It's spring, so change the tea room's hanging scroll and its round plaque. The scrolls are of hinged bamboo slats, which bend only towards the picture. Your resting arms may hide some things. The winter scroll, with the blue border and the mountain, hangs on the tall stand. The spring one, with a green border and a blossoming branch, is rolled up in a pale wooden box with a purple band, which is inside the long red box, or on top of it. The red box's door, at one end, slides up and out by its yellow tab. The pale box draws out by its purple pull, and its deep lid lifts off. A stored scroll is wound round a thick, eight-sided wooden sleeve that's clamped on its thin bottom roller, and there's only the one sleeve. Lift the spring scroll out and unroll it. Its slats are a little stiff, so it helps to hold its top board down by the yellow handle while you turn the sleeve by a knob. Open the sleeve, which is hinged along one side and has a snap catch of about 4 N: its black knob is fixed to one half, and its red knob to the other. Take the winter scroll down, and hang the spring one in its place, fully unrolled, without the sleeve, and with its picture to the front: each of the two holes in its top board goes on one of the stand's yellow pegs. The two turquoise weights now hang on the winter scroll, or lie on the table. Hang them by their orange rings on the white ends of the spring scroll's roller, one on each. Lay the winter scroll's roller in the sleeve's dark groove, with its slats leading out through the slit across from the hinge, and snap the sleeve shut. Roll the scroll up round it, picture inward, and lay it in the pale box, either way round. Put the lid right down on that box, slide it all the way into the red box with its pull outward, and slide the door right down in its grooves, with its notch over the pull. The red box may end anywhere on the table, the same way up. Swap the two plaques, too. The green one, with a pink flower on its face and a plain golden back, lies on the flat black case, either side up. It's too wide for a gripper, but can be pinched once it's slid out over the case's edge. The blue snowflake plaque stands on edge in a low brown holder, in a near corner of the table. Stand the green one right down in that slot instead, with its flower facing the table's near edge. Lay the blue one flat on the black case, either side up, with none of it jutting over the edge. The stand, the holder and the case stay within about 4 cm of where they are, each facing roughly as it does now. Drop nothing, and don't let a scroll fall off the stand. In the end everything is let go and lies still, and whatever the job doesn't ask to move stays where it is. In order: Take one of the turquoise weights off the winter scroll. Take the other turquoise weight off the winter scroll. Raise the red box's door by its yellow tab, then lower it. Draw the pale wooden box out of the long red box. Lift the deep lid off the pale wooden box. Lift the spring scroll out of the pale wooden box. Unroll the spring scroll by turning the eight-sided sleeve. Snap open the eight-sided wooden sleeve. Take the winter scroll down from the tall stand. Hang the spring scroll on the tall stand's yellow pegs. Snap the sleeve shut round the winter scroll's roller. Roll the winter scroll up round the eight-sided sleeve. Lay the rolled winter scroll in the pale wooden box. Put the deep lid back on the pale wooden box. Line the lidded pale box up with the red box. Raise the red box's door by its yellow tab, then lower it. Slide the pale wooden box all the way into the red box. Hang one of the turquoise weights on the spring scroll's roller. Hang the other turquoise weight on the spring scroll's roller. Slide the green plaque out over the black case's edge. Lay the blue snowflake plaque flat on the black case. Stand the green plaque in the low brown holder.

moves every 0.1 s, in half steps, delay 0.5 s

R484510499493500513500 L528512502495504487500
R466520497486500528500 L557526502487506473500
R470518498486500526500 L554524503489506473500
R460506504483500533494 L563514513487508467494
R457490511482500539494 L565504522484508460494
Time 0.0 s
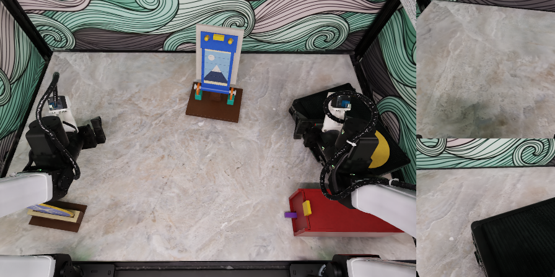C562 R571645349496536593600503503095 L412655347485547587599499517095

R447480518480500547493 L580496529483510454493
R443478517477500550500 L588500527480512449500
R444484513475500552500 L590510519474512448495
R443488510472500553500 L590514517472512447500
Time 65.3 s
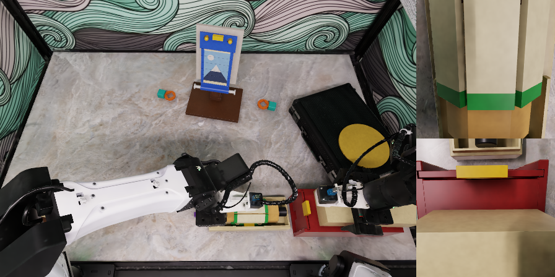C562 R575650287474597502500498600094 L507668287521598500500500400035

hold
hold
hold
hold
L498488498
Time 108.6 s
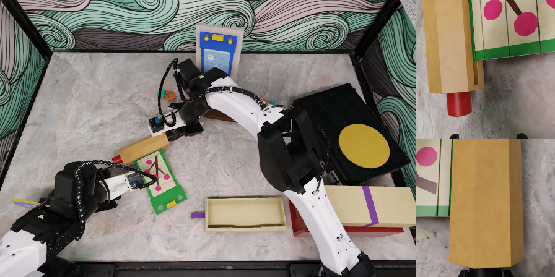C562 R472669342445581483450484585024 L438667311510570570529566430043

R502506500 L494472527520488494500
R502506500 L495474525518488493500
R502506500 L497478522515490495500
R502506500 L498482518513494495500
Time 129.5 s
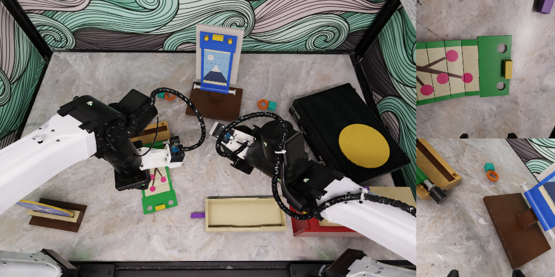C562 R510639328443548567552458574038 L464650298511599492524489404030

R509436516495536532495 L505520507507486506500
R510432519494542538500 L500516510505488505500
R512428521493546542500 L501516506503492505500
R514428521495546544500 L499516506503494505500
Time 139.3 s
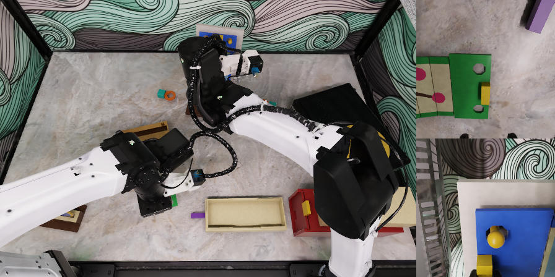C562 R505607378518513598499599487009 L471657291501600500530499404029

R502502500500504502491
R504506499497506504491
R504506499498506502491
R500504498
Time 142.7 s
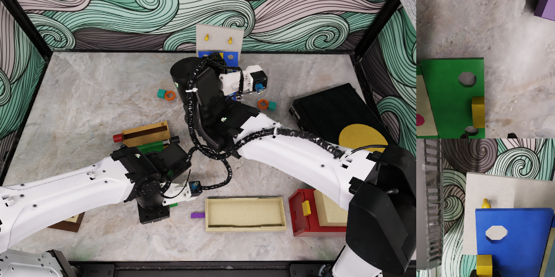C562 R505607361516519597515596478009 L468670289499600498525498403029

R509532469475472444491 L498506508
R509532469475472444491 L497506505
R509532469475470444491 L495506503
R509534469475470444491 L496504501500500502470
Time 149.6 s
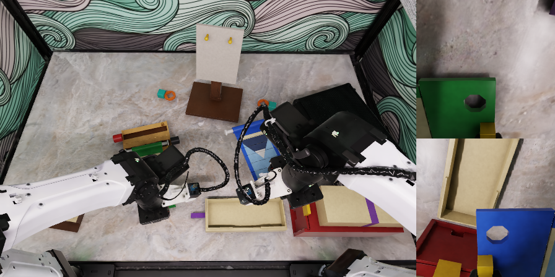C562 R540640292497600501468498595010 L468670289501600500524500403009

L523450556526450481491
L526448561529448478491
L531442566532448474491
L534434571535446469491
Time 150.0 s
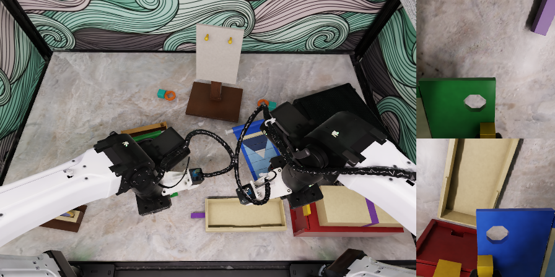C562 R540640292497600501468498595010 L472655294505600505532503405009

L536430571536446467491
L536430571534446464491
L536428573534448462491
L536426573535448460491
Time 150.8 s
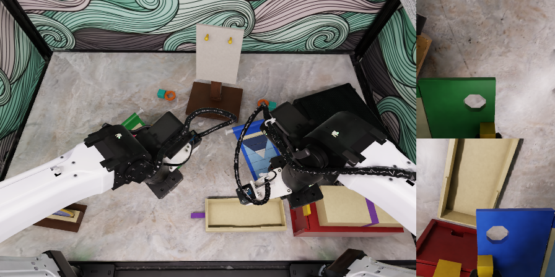C562 R540640292497600501468498595010 L477648306512596527571510431009

L534416572533450452491
L534414572533450450491
L532410572533452450491
L532408572533452448491
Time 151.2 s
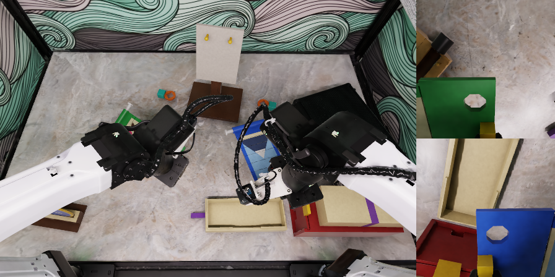C562 R540640292497600501468498595010 L480644312516591538584507447009

L531408574533452448491
L532408572532454445491
L530410572530454445491
L530412572530456445491
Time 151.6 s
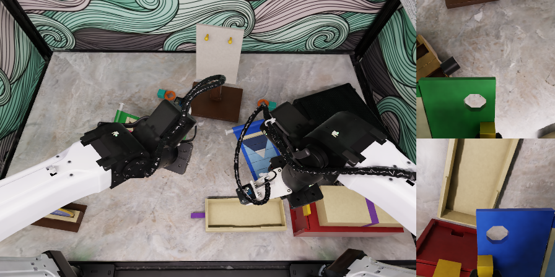C562 R540640292497600502468498595010 L484639320521584550595495469009

L530414572528456445491
L528416571528458445491
L528418569526458442491
L527414567527460440491
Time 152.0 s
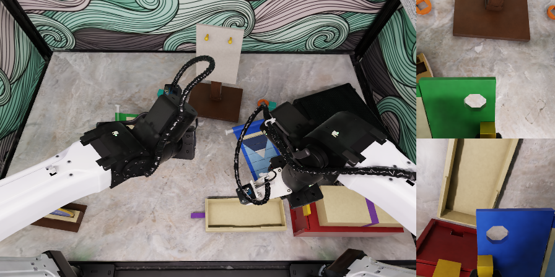C562 R540640292497600502468498595010 L487633327525575562597479487009

L527412567527460440491
L525410567527460438491
L525410567527462438491
L523410564528464436491
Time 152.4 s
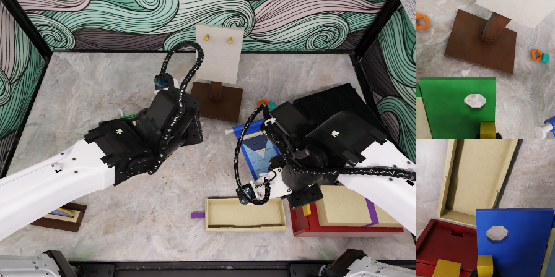C562 R540640292497600502468497595009 L491629334526565571592460502009

L522410562528464436491
L520408561528466436491
L520408559526468434491
L520406559526468434491
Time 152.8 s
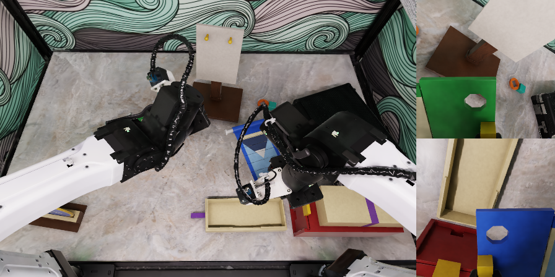C562 R540640292497600502468497595009 L494624341527555579579441514009

L519408557527470432491
L519408557527470432491
L518410553527472432491
L518410553527472430491
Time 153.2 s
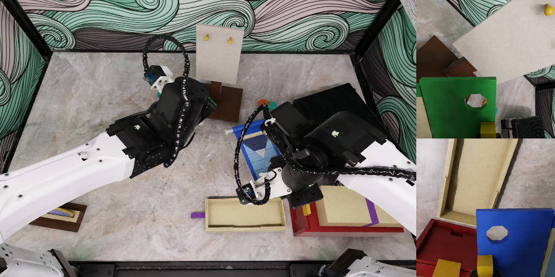C562 R540640292497600502468497595009 L497620347526544586561424521009

L516418552526476436491
L514426550522480443491
L511432547520484451491
L505436536518488461491
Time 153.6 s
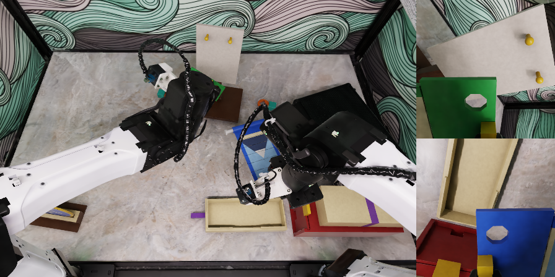C562 R540640292497600502468497595009 L500616354524533591538410523009

L502438531518492471491
L502442527517494477491
L504444529516496481491
L504448529514496482491
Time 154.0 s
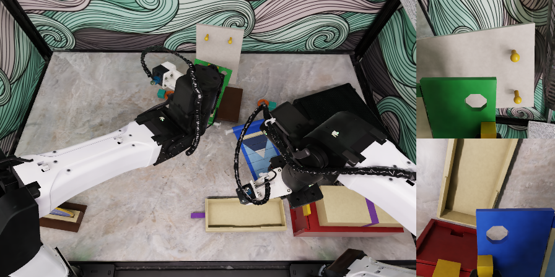C562 R540640292497600502468497595009 L503613361521524595516404521009

L504450527513496484491
L505450526513498484491
L504450519513498484491
L505452513513500484491
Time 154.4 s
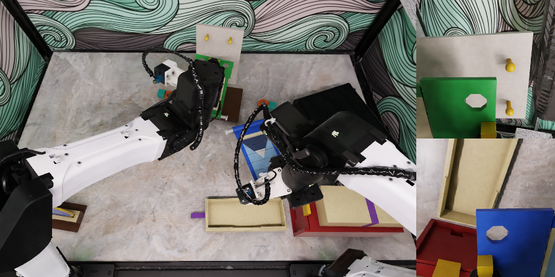C562 R540640292497600502468497595009 L503613363520522596511403520009

L506452511513500484491
L506450509513500484491
L506450509513500486491
L506450509513500486491
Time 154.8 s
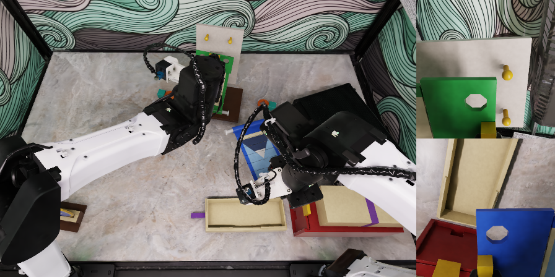C562 R540640292497600502468497595009 L504612367518521596509402519009

L505456507511500486491
L503470505508500489491
L500486502503500495491
L500494500
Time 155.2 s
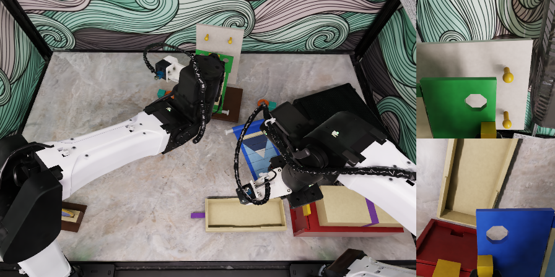C562 R540640292497600502468497595009 L504612367518520596509402519009

hold
hold
hold
hold
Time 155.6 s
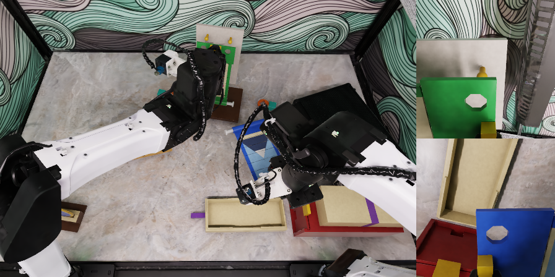C562 R540640292497600502468497595009 L504607368519514597503401514009

L502502509
L505500517500498502491
L505504526
L506514530497496504491
L502522519497496505491
L502522511495498505491
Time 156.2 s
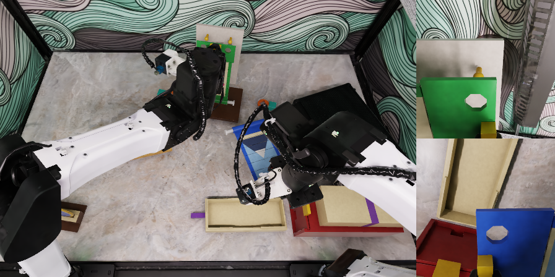C562 R540640292497600502468497595009 L504606368519514597502401513009

L501520506495500505491
L502516511497500505491
L503516515
L503520517497500505491
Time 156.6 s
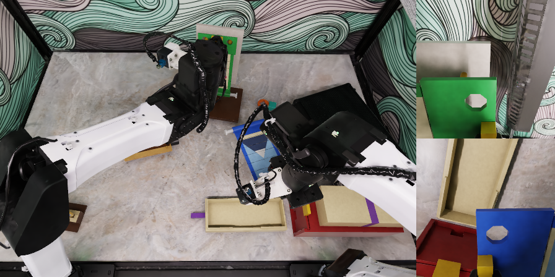C562 R540640292497600502468497595009 L505604373518512598500401512009

L503520515497500505491
L503520515497500505491
L504518519497500505491
L505520524497500505491
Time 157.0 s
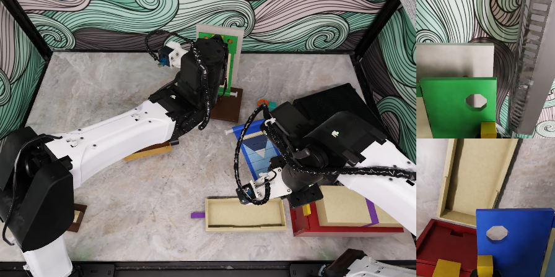C562 R540640292497600502468497595009 L505604373517512598500401512009

L503522523497502505491
L503524517497502505491
L502524511497502505491
L502524509497502505491
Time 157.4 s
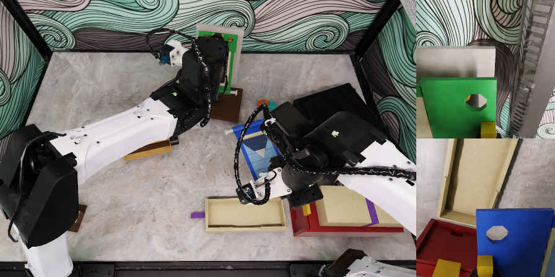C562 R540640292497600502468497595009 L506605375516512598501401512009

L502524509497502505491
L502524509497502505491
L502524509495502505491
L502524509495502505491
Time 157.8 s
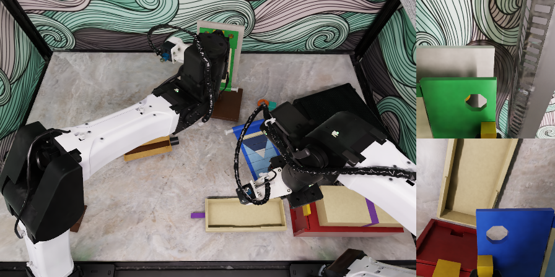C562 R540640292497600502468497595009 L506604377516512598500401512009

L501524506495502505491
L500524502494502507491
L500524502495502505491
L500522500495500505491
L500520500495500503491
L498516500
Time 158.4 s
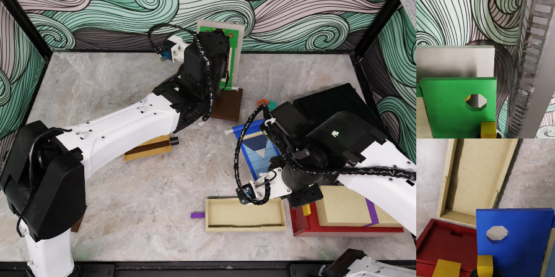C562 R540640292497600502468497595009 L506604378517511598500401511009

L497498495
L498488491
L498488491
L498488491
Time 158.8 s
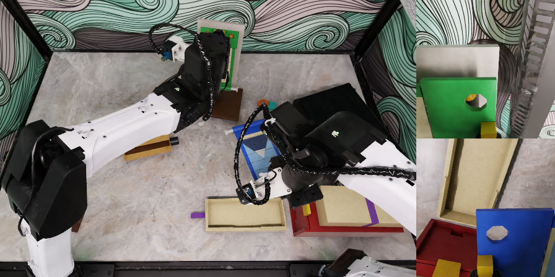C562 R540640292497600502468497595009 L506608379517514598503401514009

L498488491
L500488492
L500488492
L499488494
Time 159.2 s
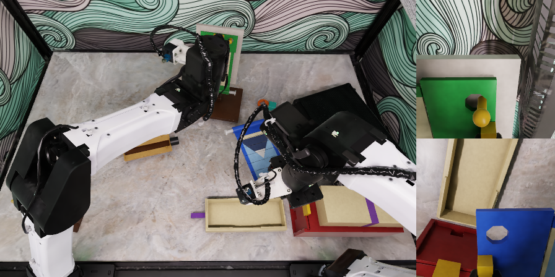C562 R540640292497600502468497595009 L506609379517515597503401514009

L499490496
L498490498
L498490500
L498490500
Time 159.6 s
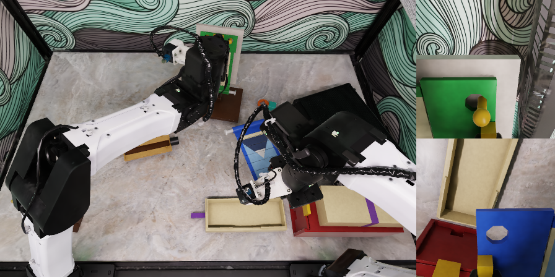C562 R540640292497600502468497595009 L506609379517514597503401514009

L498490500
L498490500
L498490500
L500490500
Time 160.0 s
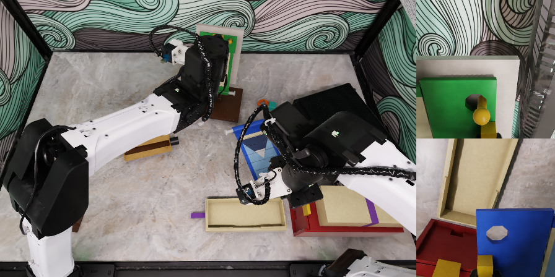C562 R540640292497600502468497595009 L506609379517515597503401515009

L500490500
L500492500
L500492500
L500492502
L500492502
L500492502
L500492502
L500492502
L500494502
L500494500
L502494500
L502498500
L502498500502502500517
L502498500502502500517
L502500500500502500514
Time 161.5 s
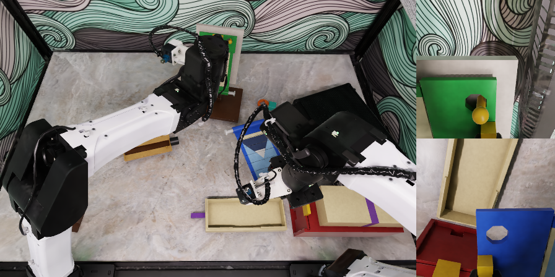C562 R540640292497600502468497595010 L506608379516515598503401515009

L502504498
L504508499
L504508499
L500498471
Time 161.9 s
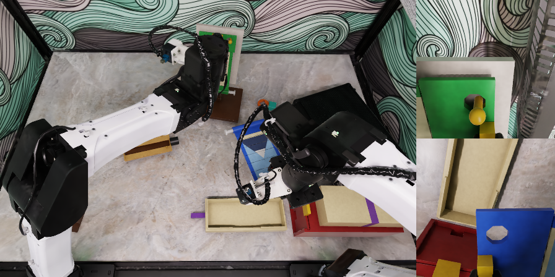C562 R540640292497600502468497595010 L506607379516514598502401513024

L497488444
L497486438
L486494438503510513500
L473520445507518524500
L457554452509526537500
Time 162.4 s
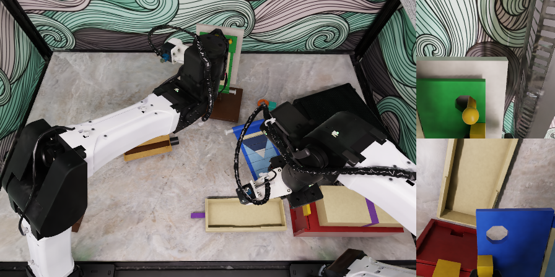C562 R540640292497600502468497595009 L505607379516513598502401513025

L455554462514534540500
L451546469518538539505
L453538470522542539505
R471506500 L468528469522540533500
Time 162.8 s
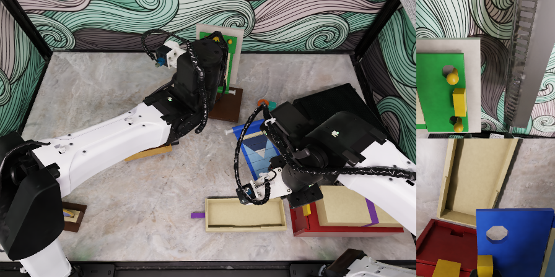C562 R540640292497600502468497595010 L503603367520512597505401511025

R440512502 L478522471520538531500
R415516505 L483520472519536526500
R424510511504504503491 L490518480514528521500
R424506513507508506491 L486524479512528523500
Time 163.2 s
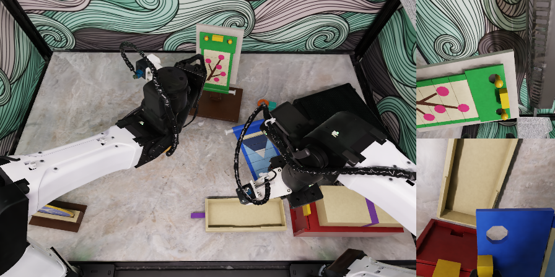C562 R540640292497600502468497595010 L492613361531513594525403505029

R418506511507508506491 L483528476512528523500
R404510509505506505491 L473536472511528527500
R425510509505506505491 L482530478510524520500
R427510509505508505491 L484530478510526520500
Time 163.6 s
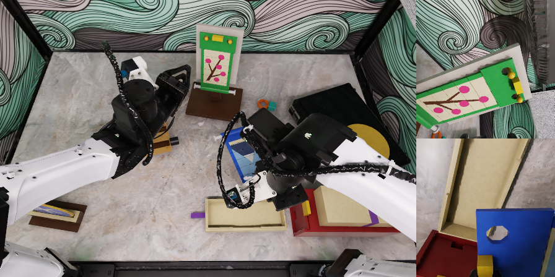C562 R531643291500600499466501594010 L486616357543511590537407493029

R422510504505508505491 L481532475512528523500
R405512505505506505491 L469540471513530527500
R430510504505506505491 L481530475510524520500
R432510504505508505491 L485530474510526520506
